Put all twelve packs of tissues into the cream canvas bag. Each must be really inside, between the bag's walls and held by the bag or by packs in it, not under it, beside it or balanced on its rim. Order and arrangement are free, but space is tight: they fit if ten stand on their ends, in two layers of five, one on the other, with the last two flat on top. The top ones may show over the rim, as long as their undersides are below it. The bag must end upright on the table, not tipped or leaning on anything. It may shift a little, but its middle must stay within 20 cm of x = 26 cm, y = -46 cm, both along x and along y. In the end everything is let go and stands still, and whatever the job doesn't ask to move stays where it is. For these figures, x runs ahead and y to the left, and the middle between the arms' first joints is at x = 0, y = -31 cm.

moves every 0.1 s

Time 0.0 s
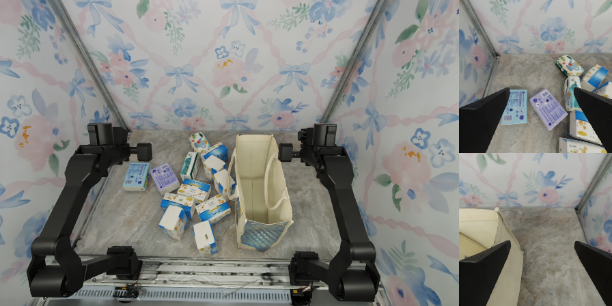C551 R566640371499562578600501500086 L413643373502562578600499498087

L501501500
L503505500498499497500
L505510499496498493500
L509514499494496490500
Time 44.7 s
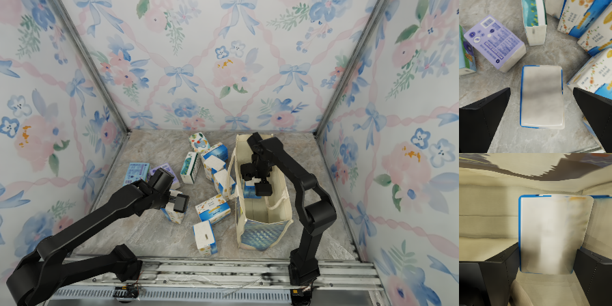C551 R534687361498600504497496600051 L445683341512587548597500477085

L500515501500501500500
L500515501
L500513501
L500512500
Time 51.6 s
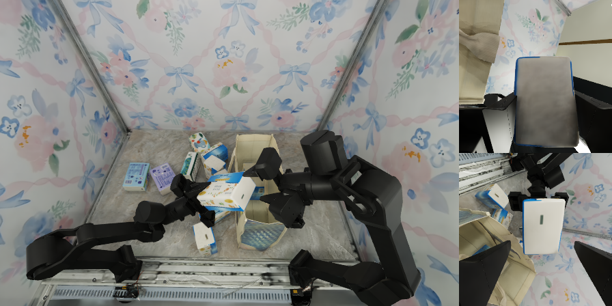C551 R516609312427560532447420529086 L494628319586451517448420530050

hold
hold
hold
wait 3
R496504503
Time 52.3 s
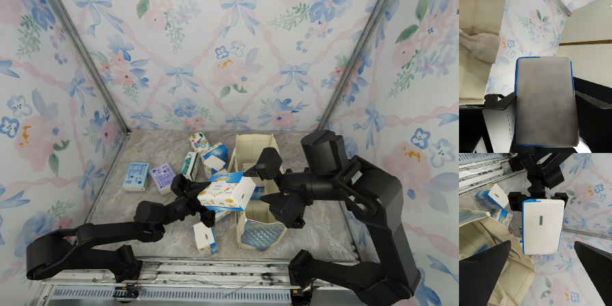C551 R517609312427560532447420529086 L495628319586451517448420530050

R492507505
R489510507
R490509507
R490509508
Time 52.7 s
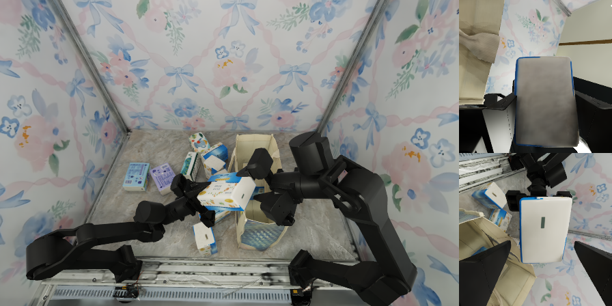C551 R512613315427560532447420529086 L494627319585451517448420530050

R490509507
R491509507
R492508506
R496504503
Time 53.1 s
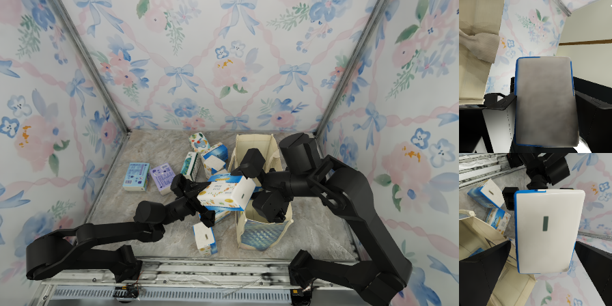C551 R509616317427560532447420528086 L494627319585451517448420530050

R498502501
R500501501500501500460
R500501501500501500460
R500501500499500500460
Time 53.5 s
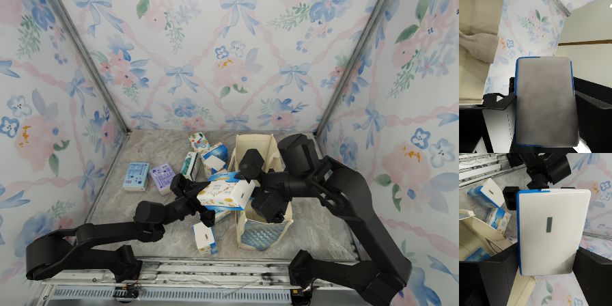C551 R509617317427560532447420529053 L494627319585451518448420530050

R500500500500500500460
R500499500500500501460
R500500499500500500460
R500500500500500500460
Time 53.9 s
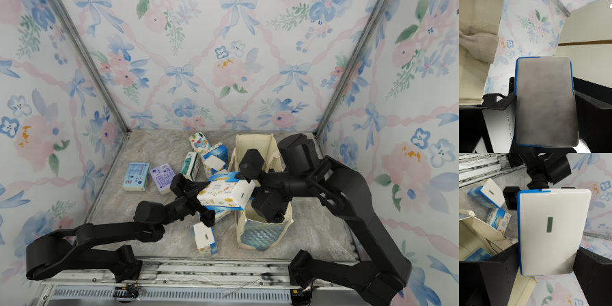C551 R509617317427560532447420529051 L494627319585451518448420530050

L500500500500500500537
L500500500500500500537
L500500500500500500534
L500501500500500500512
